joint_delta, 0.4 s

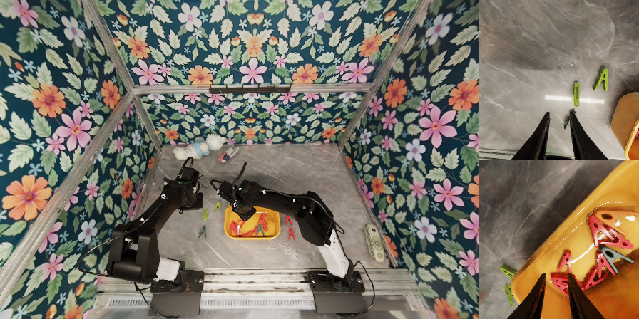R joints 57 125 101 -63 11 105, 262 47 71, 18 -4 -98, -73 -68 -11, 32. L joints -10 82 55 -50 -4 -13, 281 272 101, 21 4 -98, 7 -100 -3, 27. Camera -109 54 904, 63 1 -77, 0 -100 -1

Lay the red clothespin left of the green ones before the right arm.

R507524502487517509499 L520470481484524536500
